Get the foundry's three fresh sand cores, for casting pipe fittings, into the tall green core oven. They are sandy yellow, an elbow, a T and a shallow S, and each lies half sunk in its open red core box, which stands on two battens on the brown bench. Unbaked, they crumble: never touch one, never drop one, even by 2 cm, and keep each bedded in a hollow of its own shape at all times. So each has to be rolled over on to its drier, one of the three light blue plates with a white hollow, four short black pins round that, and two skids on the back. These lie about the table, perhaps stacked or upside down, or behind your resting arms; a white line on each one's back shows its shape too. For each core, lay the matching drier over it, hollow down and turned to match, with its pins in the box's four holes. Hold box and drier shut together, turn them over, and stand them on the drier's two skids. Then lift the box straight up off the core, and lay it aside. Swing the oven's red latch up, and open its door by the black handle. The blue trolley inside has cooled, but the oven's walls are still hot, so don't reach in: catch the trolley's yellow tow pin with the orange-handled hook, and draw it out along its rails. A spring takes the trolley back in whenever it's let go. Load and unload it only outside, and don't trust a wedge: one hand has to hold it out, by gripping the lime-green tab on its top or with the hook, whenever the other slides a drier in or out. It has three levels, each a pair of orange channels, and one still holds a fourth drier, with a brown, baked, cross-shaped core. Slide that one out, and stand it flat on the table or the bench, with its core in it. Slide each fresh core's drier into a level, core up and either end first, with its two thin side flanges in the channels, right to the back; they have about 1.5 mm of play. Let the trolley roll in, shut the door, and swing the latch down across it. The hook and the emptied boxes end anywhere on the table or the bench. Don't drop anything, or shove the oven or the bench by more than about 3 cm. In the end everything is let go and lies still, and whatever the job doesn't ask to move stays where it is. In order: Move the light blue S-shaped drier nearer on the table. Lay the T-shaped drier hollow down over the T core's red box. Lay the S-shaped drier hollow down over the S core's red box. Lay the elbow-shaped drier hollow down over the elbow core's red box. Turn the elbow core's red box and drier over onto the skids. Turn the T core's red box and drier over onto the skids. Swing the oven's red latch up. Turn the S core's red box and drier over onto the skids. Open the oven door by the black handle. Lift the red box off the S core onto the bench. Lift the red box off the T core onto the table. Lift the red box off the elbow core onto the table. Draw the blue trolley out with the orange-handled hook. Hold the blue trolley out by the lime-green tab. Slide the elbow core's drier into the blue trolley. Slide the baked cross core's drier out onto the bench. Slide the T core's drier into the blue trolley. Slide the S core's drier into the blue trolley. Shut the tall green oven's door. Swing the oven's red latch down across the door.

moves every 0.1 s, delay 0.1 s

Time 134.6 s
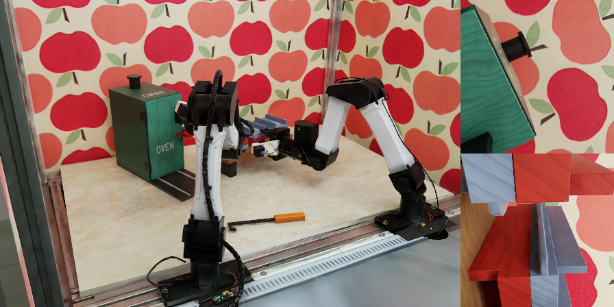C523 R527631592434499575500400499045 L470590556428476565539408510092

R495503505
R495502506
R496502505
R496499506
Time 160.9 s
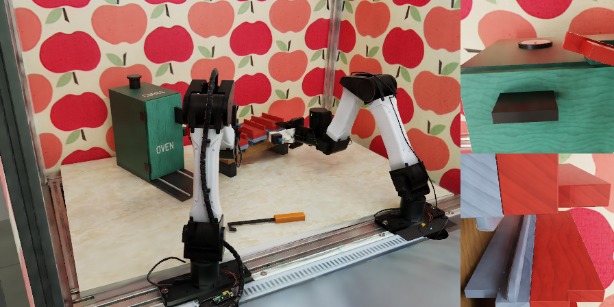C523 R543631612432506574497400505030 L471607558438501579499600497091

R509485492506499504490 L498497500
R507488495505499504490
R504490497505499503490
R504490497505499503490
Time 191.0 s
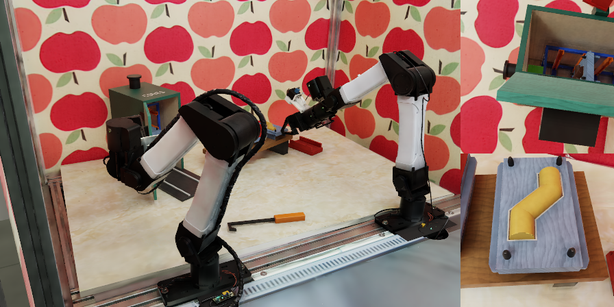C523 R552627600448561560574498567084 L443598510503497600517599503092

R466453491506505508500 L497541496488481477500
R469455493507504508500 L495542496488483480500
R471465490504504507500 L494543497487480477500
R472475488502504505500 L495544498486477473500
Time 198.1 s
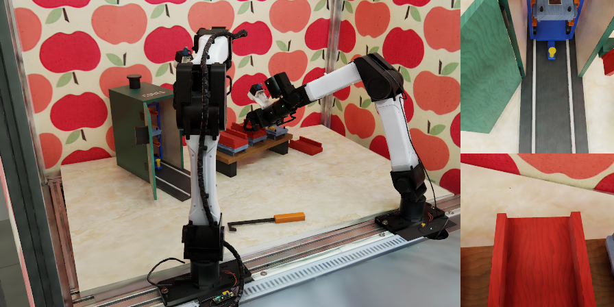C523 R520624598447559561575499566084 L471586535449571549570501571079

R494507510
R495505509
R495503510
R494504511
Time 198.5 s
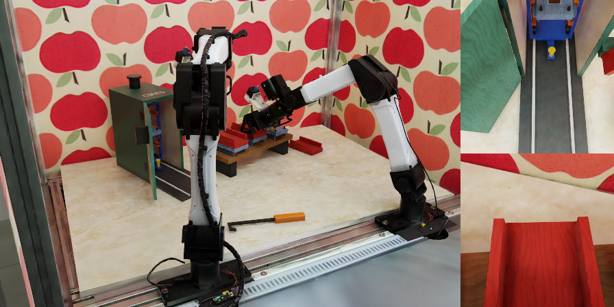C523 R518626600447559561575499566084 L471587535449571549570501571079

R494507511
R495508510
R495506509
R497502507
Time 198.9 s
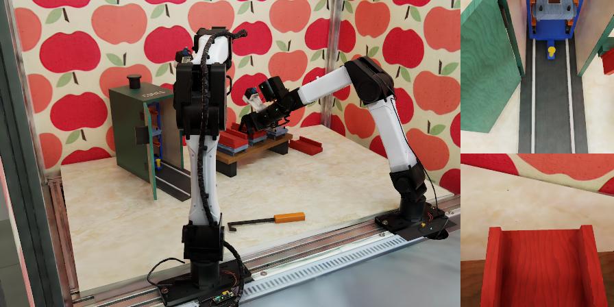C523 R516628602447559561575499566084 L471587535449571549570501571079

R498500506
R498499506
R498499505
R498500505
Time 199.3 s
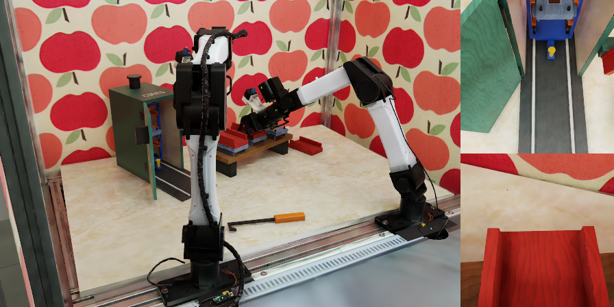C523 R516628603447559561575499566084 L471587535449571549570501571079

R499501504
R499502503
hold
hold
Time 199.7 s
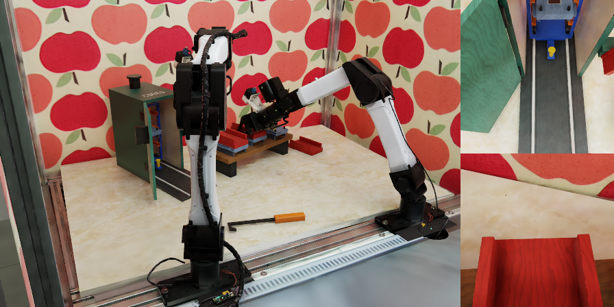C523 R516628604447558562575499566084 L471587535449571549570501571079

hold
hold
R500500499500500500468
R500500499500500500468
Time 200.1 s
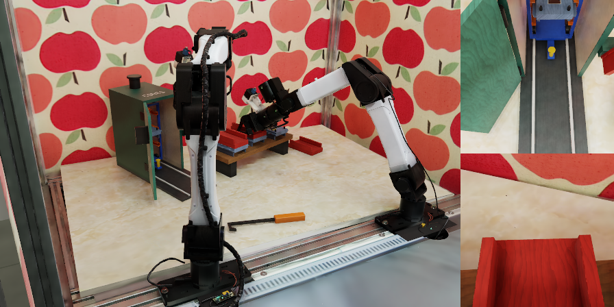C523 R516628604446558562575499566076 L471587535449571549570501571079

R501500499500500500483
R500500499500500500489
R500500499500500500489
R500500499500500500489
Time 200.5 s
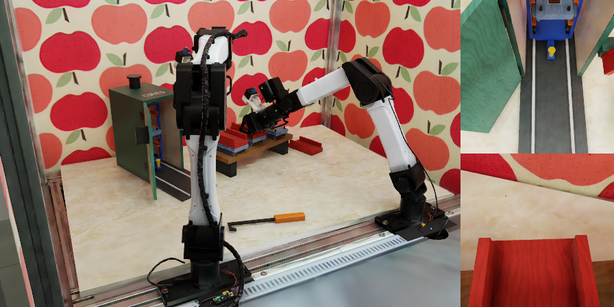C523 R516628604446558562575499566064 L471587535449571549570501571079

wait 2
R501501499
hold
R502502500498500498490
R503502500497500497490
R502487500499500499490
R502471500500500500490
R503466500
R503462499
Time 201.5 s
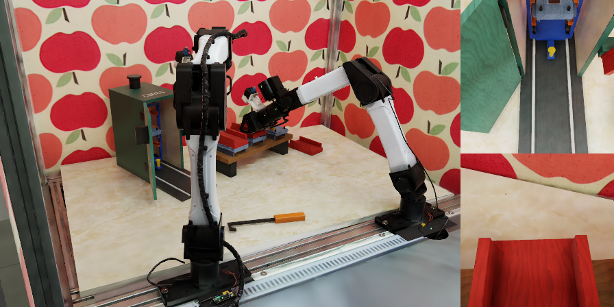C523 R516628604447559561575499566064 L471587535449571549570501571079

R507452499502500503490
R511442498503500504490
R525442495504500505490
R536447494504499505490
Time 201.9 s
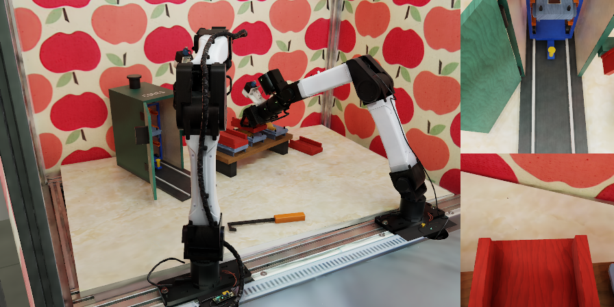C523 R517621604447560560575500566064 L471587535449571549570501571079

R536461493503499504490
R540478493503499503490
R540490491503499502490
R540494490503498502490
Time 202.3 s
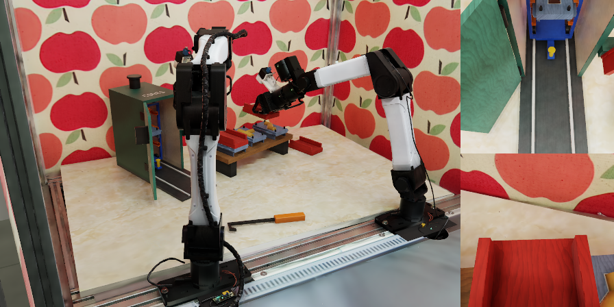C523 R527610603445555563576501565064 L471587535449571549570501571079

R539490493504498504490
R537486495506498505490
R538489493506498505490
R525488495506498504490
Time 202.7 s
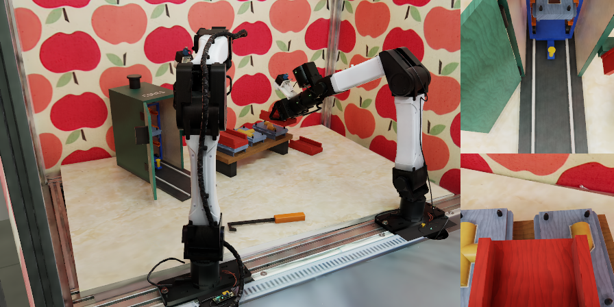C523 R541616600447558562576501565064 L471587535449571549570501571079

R524491494505497503490
R526494494505497503490
R536501492504497502490
R528497495504498502490
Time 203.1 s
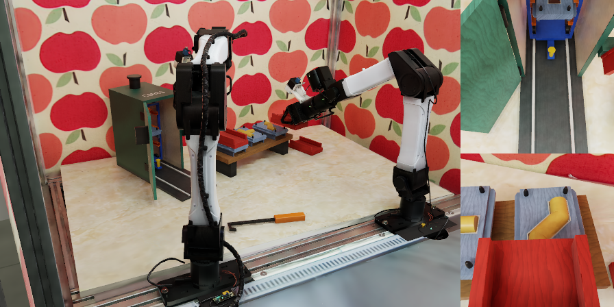C523 R553619598446557562576501565064 L471587535449571549570501571079

R526497495504498502490
R526499494505498503490
R526501492504497502490
R526502494504498501490
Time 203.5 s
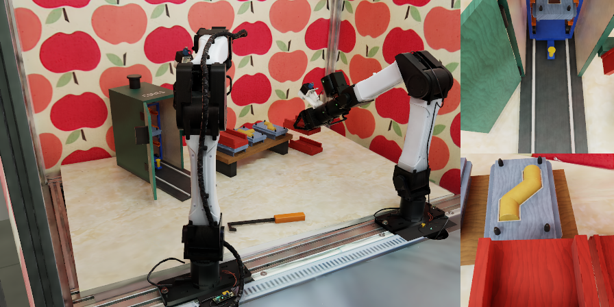C523 R563623596447558562576501565064 L471587535449571549570501571079

R520499496504498501490
R515498495504498502490
R511497496504498502490
R510496496504497502490
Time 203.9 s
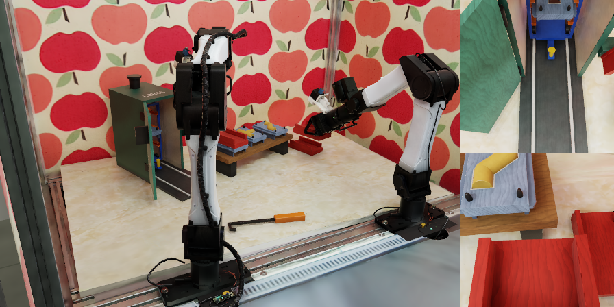C523 R571627595448558562577500564064 L471587535449571549570501571079

R511496497505497503490
R519503496505497503490
R526510495505497503490
R527518495504497502490
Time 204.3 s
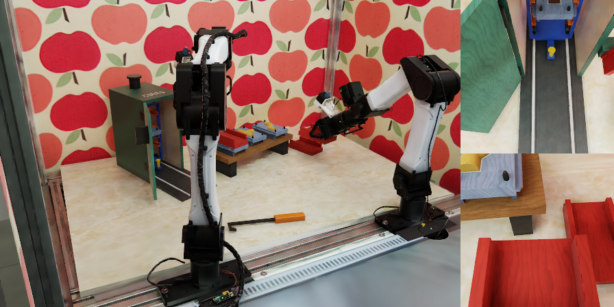C523 R577630594447557563577500564064 L471587535449571549570501571079

R523522496504497501490
R512515497504496501490
R510517498503496501490
R511519499503496501490
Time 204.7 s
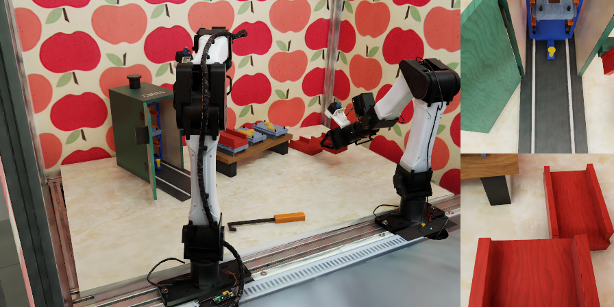C523 R585638593448557564577500563064 L471587535449571549570501571079

R511524499502497500490
R507525499502497500490
R502516499502497501490
R500511499503497501490
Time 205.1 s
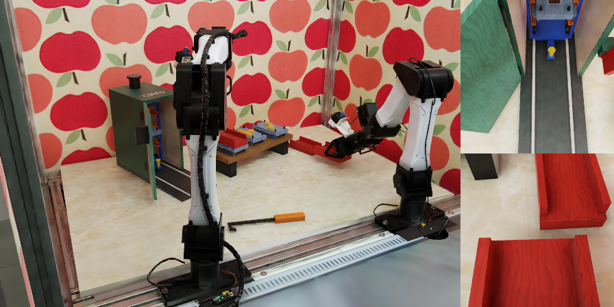C523 R589646592449558563577499564064 L471587535449571549570501571079

R500508499503498501490
R499510498
R500510497
R500509497499498501490
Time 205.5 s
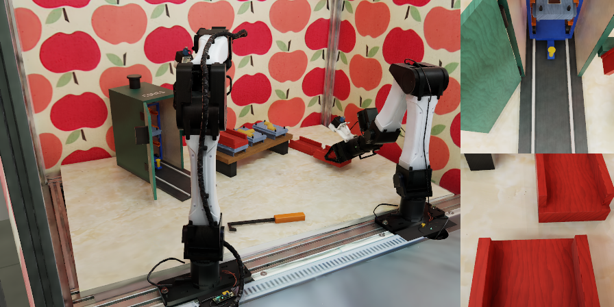C523 R589650593448557564577498564064 L471587535449571549570501571079

R500508496
R500509495498499501490
R499511494
R499511494497499501490
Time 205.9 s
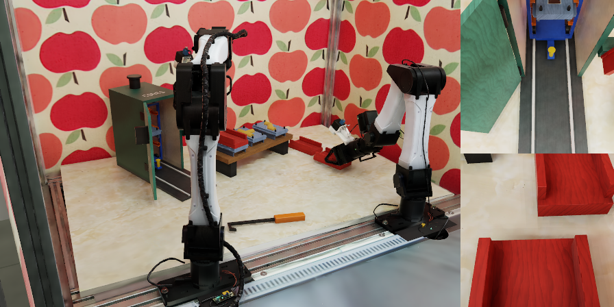C523 R590652593448557564577498564064 L471587535449571549570501571079

R499509494
R499505495
R499503496
R499503495
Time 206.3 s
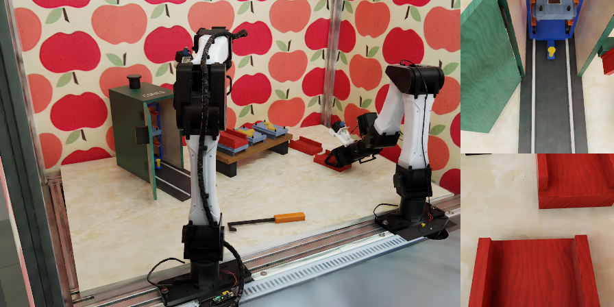C523 R590654592448558563577499564064 L471587535449571549570501571079

R499503495
R499503495
R499503496
R499502497
R500502498
R500502498
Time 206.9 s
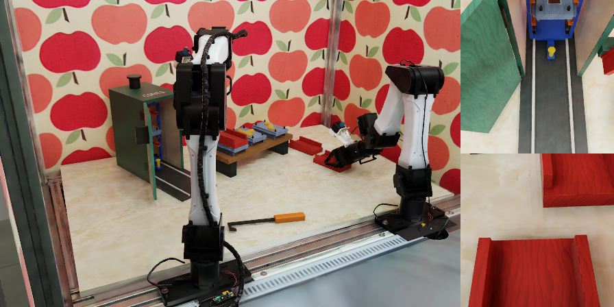C523 R589654591447558562576499565064 L471587535449571549570501571079

R501502499
R501502499
R501502499
R501502499
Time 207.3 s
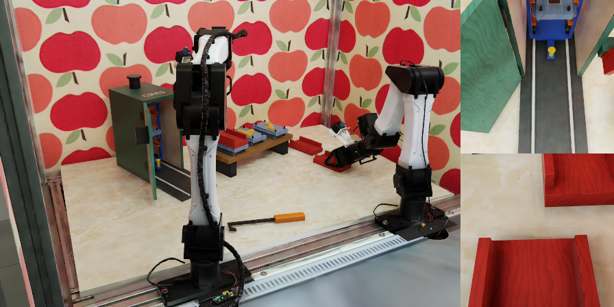C523 R589654591447558562576500565064 L471587535449571549570501571079

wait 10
R500500500500500500514
R499499501501499500505
R500498500500499500517
R500497499500499500511
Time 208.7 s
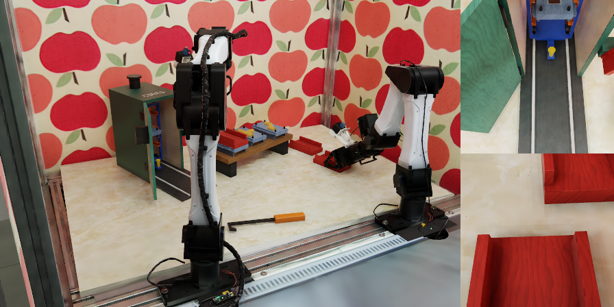C523 R590654591447558562576500565073 L471587535449571549570501571079

R501495496499499499509
R501494493498499499500
R504484488497499499500
R507474485498499499500
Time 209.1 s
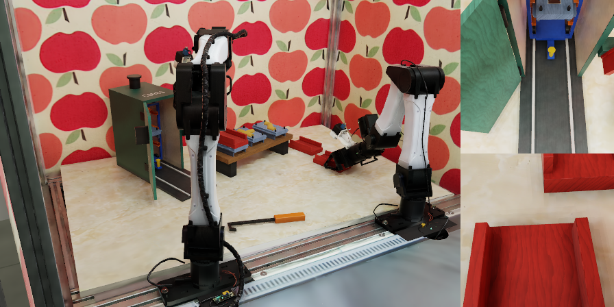C523 R591655589448560560576502564084 L471587535449571549570501571079

R505460486500500499500
R501454487502500498500
R484460487502500498500
R470466491503501497500
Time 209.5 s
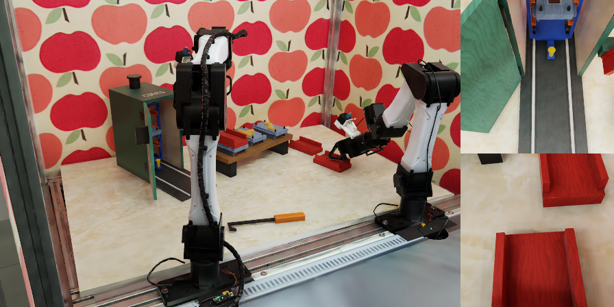C523 R592644586449559562577501563084 L471587535449571549570501571079

R460473492502501498500
R462475495502503499500
R466474498503505500500
R477475503504506500500
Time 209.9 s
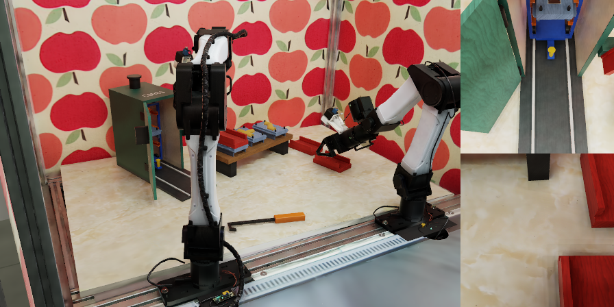C523 R581639581447561559574500567084 L471587535449571549570501571079

R475475503504505500500
R471475501504505500500
R462474498504504500500
R471479500503504501500
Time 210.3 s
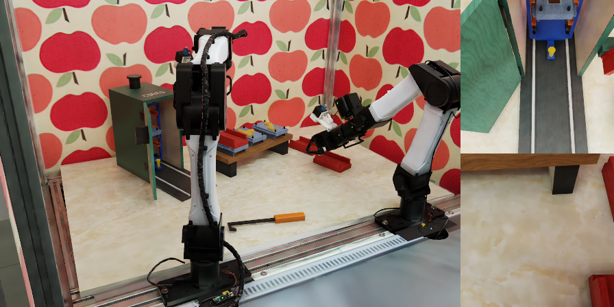C523 R569636578448561559574499567084 L471587535449571549570501571079

R474480502503505501500
R472480500502505500500
R462475498503503501500
R468475499504502502500
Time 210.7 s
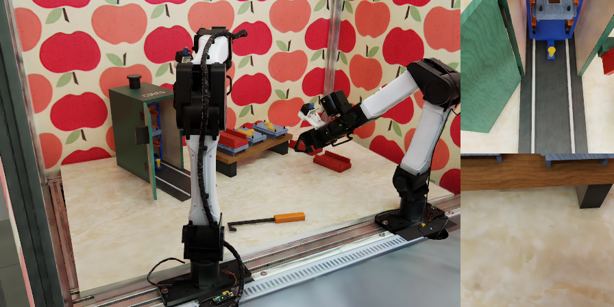C523 R559633575448562558574499567084 L471587535449571549570501571079

R471476500504503502500
R470477498503504501500
R461474496503503501500
R468476497503502501500
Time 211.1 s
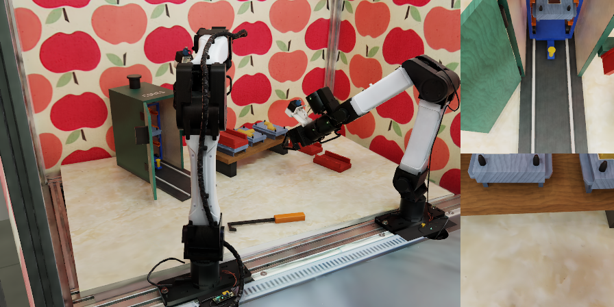C523 R548630573447562558573499568084 L471587535449571549570501571079

R470476498503503501500
R470477497503503501500
R462475496503503502500
R468476495503502502500
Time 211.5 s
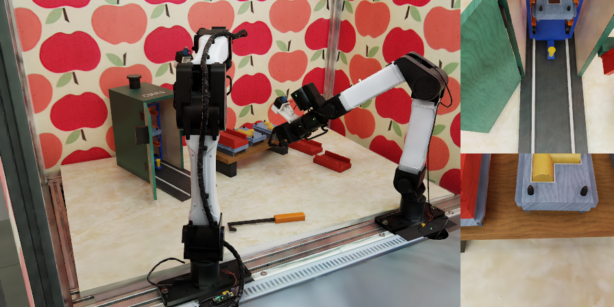C523 R539627571446562557572499569084 L471587535449571549570501571079

R469476496503502502500
R469475495503502502500
R473477497504502502500
R473478496504501503500
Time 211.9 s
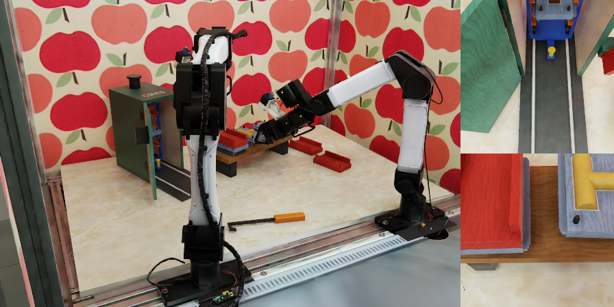C523 R526623568444562556571500571084 L471587535449571549571501571079

R476480499503502503500
R476480500503501503500
R476481501503501503500
R480483503504501503500
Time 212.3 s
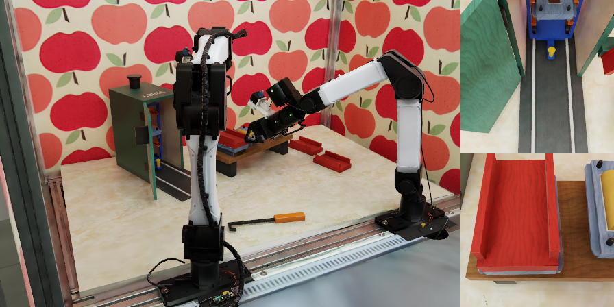C523 R519622567443561555569500572084 L471587535449571549571501571079

R483484504504502503500
R485485504504502503500
R488483503504502504500
R489483505504502504500
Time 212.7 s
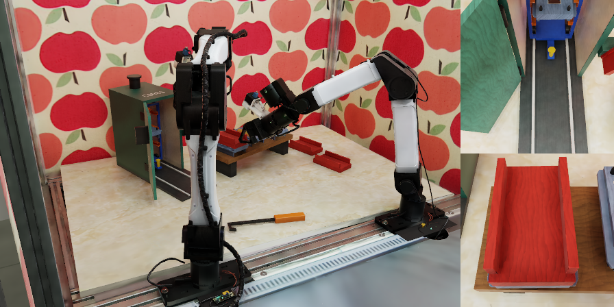C523 R515623567443562554569500572084 L471587535449571549571501571079

R490484507504502504500
R489484509504502504500
R489484510504502504500
R490482509504502505500
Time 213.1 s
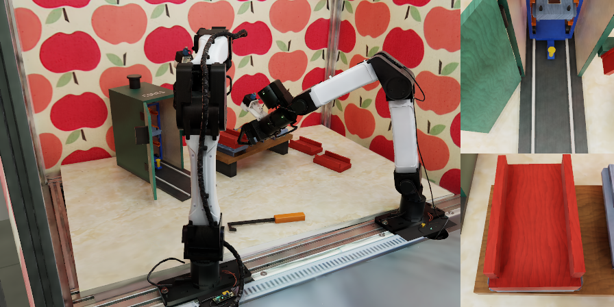C523 R514624567444562554569500572084 L471587535449571549571501571079

R490480506504502505500
R492479506504502505500
R492478506505502505500
R492479505505501505500
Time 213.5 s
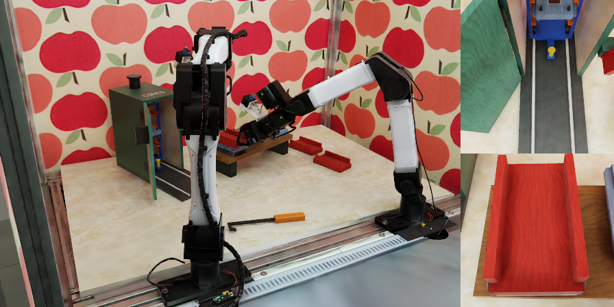C523 R514625568444563554569500572084 L471587535449571549571501571079

R492479505505501505500
R493481505504501504500
R496486504503501503500
R498492503
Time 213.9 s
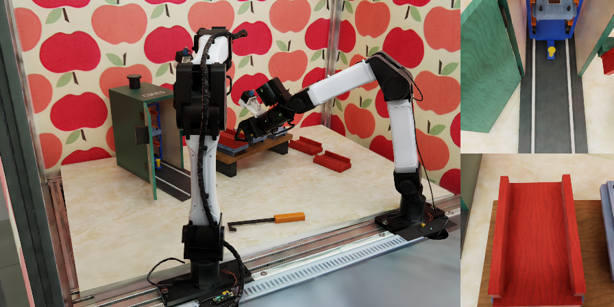C523 R512621569442559556570500571084 L471587535449571549571501571079

R500498501
hold
hold
hold
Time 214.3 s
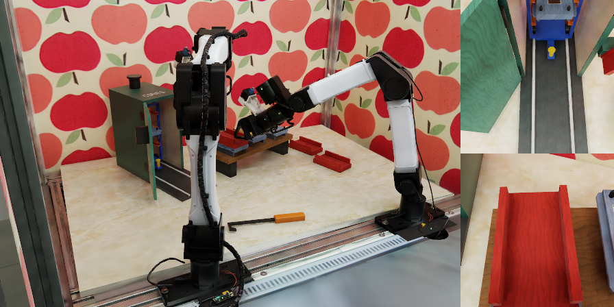C523 R512620570442558557571500571084 L471587535449571549571501571079

R494501505
R488503510
R481508516501499501500
R479514519
R485515515
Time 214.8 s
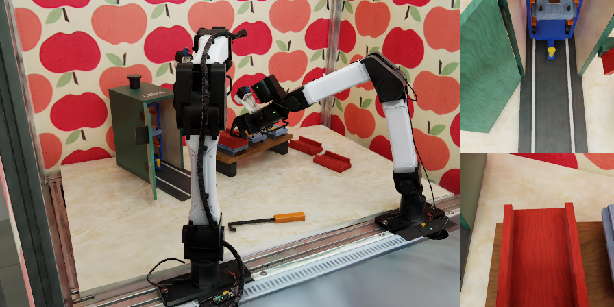C523 R507620573442557558571500571084 L471587535449571549571501571079

R486513513
R487509510
R486508510
R488510509
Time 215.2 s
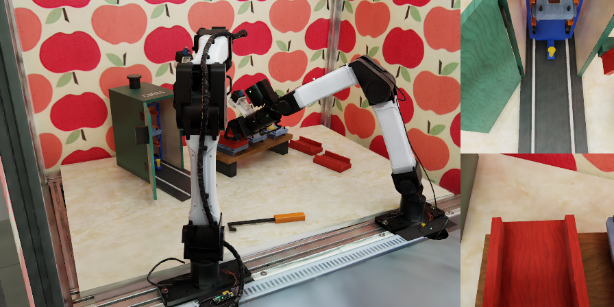C523 R504623578443557559572499570084 L471587535449571549571501571079

R492510505
R493509504
R493508504
R492508505
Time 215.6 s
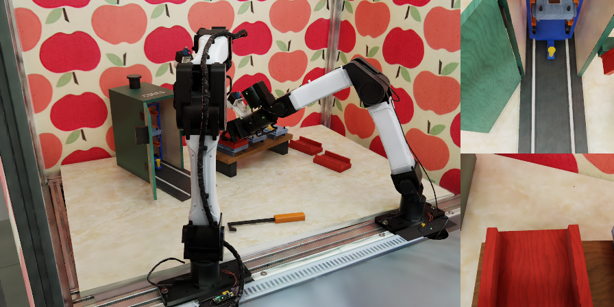C523 R501625580443557559571499570084 L471587535449571549571501571079

R493510505
R493511504
R495509503
R496507502
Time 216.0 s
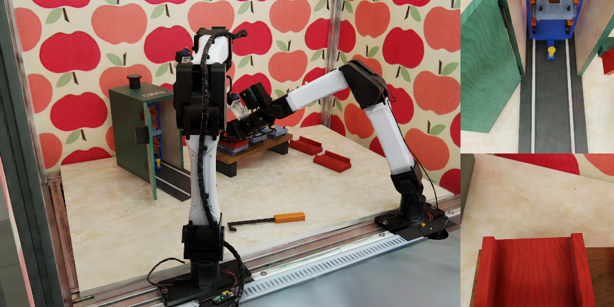C523 R500627582443557559572499570084 L471587535449571549571501571079

R497505500
R497504500
R498504500
R498505500
R498505499
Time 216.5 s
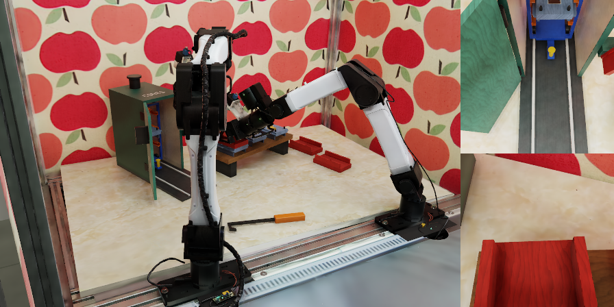C523 R499627582442556559571499570084 L471587535449571549571501571079

R499504499
hold
hold
hold
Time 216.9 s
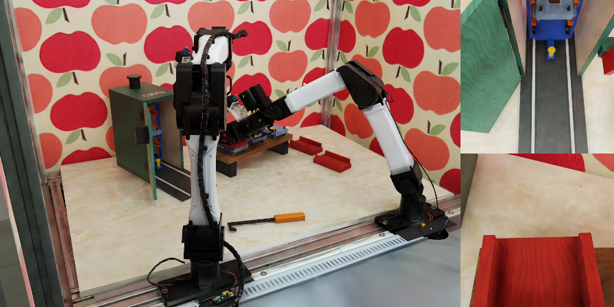C523 R499628582442557558570500571084 L471587535449571549571501571079

hold
R500499500500501499468
R500499500500501499468
R500500500500501499483
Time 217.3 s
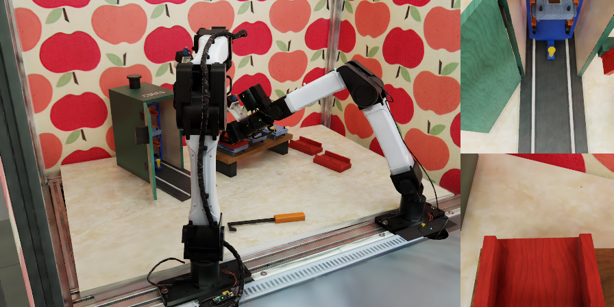C523 R499628582441557558570500571066 L471587535449571549571501571079

R501502499499500499489
R501501499499500499489
R500500499500500499489
R501500499
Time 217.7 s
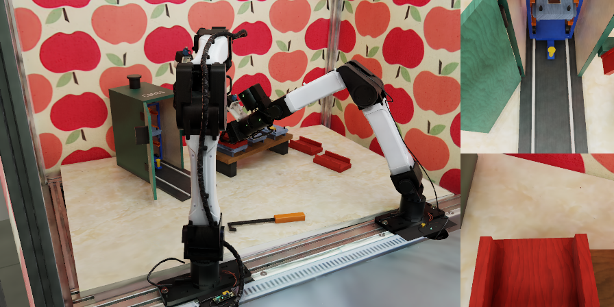C523 R499628582442557558570500571064 L471587535449571549571501571079

hold
R501501500
R501501500
R502501500499500498490
R502502500498500497490
R502486500499500499490
R501471500501500501490
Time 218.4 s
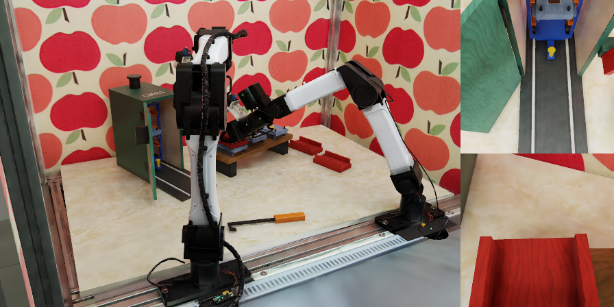C523 R499628582443559557570499571064 L471587535449571549571501571079

R500465499
R500460497501499503490
R505459491502498504490
R510458485502498504490
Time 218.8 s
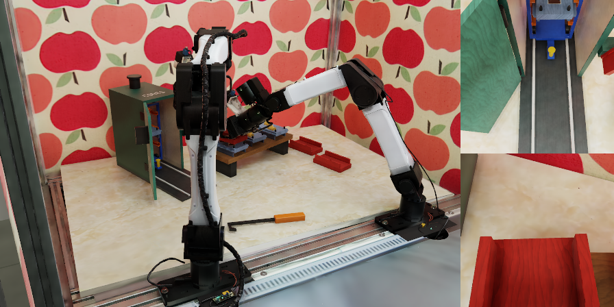C523 R499624582444561556570499571064 L471587535449571549571501571079

R518457476504496507490
R526460469505495509490
R520471472504496508490
R516475472504495508490
